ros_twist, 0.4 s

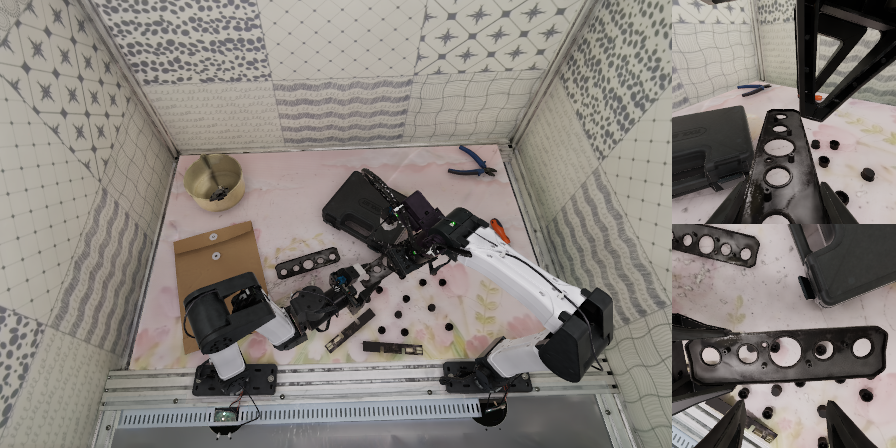R 233 -99 176, 20 26 -95, 54 -83 -11, 56. L 213 -27 128, 59 -81 -6, -81 -59 -5, 49. Camera -139 38 977, 51 2 -86, -1 -100 -2

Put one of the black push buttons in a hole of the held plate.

right_twist: {linear: {x: 0.002, y: 0.046, z: -0.030}, angular: {x: 0.09, y: 0.56, z: -1.11}}
right_gripper: {position: 0.056}
left_twist: {linear: {x: 0.137, y: 0.115, z: -0.002}, angular: {x: 0.00, y: 0.00, z: 0.46}}
left_gripper: {position: 0.025}
